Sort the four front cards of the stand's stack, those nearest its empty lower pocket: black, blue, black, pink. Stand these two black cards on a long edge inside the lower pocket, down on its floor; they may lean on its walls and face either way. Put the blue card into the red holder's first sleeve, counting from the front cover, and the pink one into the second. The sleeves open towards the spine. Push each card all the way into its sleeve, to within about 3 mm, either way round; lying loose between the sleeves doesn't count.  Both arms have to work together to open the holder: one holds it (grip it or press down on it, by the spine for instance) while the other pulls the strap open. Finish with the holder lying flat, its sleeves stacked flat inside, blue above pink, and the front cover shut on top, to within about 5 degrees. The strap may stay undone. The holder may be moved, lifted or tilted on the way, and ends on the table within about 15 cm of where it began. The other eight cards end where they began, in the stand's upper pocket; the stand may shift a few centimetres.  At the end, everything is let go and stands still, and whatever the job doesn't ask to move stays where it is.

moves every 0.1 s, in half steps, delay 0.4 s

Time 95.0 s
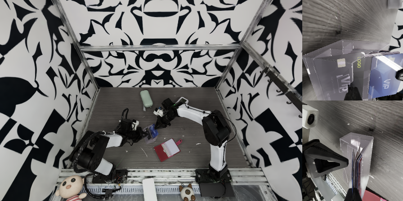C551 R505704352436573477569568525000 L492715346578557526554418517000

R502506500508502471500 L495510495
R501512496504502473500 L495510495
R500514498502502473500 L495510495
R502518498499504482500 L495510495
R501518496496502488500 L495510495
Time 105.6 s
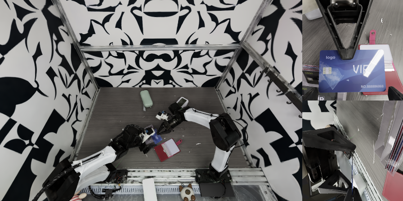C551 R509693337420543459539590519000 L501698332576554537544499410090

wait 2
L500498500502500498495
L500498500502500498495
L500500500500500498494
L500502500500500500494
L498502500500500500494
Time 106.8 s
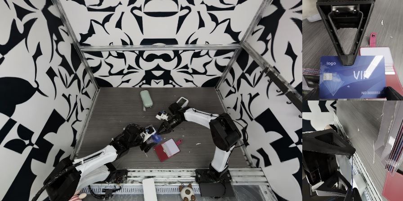C551 R508693337420544459539590519000 L502697333576553538545500411085

hold
R500500500500500500520
R502500500500500500520
R500500500500500500514
L499506496
L499506494
L497506496
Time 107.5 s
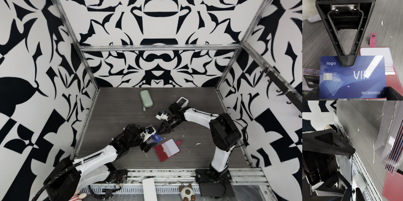C551 R508693337420544459539590519013 L502696333576553538545500411085

R511494504 L497506496
R517490508 L497506496
R522486511 L497506496
R520484515 L497506496
R518484512 L497504496
R517486508 L499504496
R517486508
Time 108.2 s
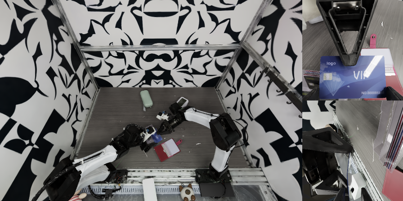C551 R510693338420544459540590518020 L502696333576552538545500411085

R517486508
R511488506
R507490505
R503492504
R503494504
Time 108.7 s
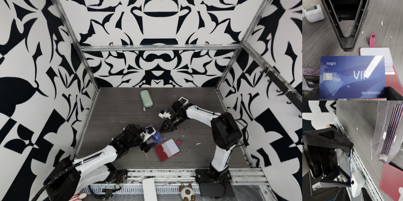C551 R513691340420544460540590518020 L502697333576553538545500411085

R501492504
R501492504
R501492504
R500494502
R500496500
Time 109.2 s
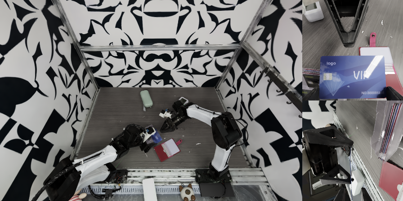C551 R514691340420544459540590518020 L502697333576553538545500411085

hold
hold
hold
R521518491502500498500 L510512488494502513500
R541536480505502493500 L521524475488504526500
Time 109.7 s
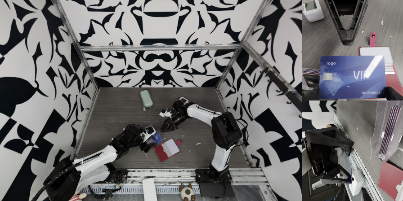C551 R515690340420544460540590519020 L502697333576553538545500411085

R545542477503502492500 L521522477488502526500
R552546472508500489500 L520518483488498530500
R555544474515498490500 L518522483487496536500
R549538477515496490500 L516522484489496532500
R551542476516496487500 L514524484489496534500
R549542477516496487500 L510526484489494534500
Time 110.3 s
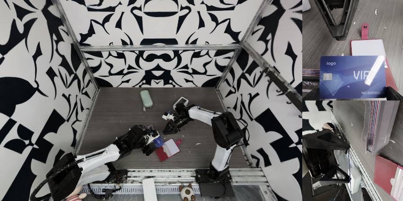C551 R520696338420544459542590516020 L505701328572563531540499408085

R552544472514496486500 L513522482489496532500
R538532480512496488500 L507512491491494524500
R530526485513496490500 L501510496493494519500
R528524486513496492500 L504508497495494519500
R530524485511498490500 L507508495494496517500
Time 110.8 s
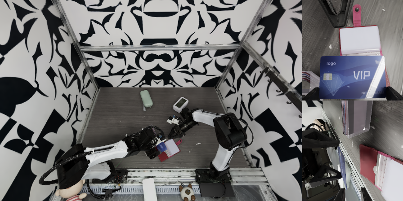C551 R529703334422549461546587519020 L510706322558578523538500407085

R529522488511498490500 L509506495496498515500
R525520488511496492500 L506504497496496513500
R523518489509496493500 L506504497498496512500
R522518487509498493500 L506502499498496512500
R520518487507498493500 L506502499498498510500
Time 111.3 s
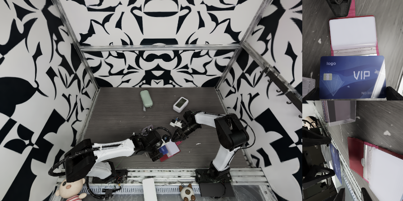C551 R534708331424553462549585521020 L511709319548586519538499407085

R520516487507498493500 L506500501498498510500
R515510492507498493500 L504498501499498508500
R513508492507498493500 L505496503
R509506493505498493500 L503496506
R509506493505498495500 L501496506
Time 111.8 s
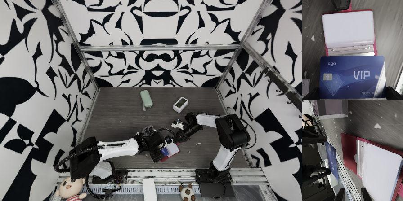C551 R537710330425555462550584523020 L512710317542589516538499407085

R509506493505498495500 L503496508
R509504493505498495500 L503494508
R507504495503498495500 L503496506
R504502497 L501498504
R504502497
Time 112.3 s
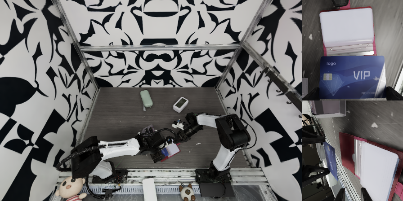C551 R537711330426556463551583524020 L512711317540590515537499407085

hold
hold
hold
hold
R496518499 L502516500
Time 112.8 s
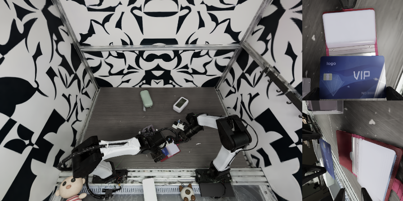C551 R538712329427558463552581526020 L513710318539591516538500408085

R492534499 L500532500
R492534499 L500532500
R492536501 L498540498
R494532501 L498540498
R494528501 L498536498
R494530499 L498532500
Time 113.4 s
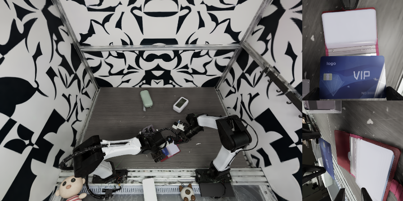C551 R539713329427559464552581527020 L513712318539591516538500408085

R496530499494502499500 L500526500
R495528497494502499500 L500522500
R495522495494502499500 L496520499
R495516497494502499500 L496514499
R495514497494500499500 L500514500
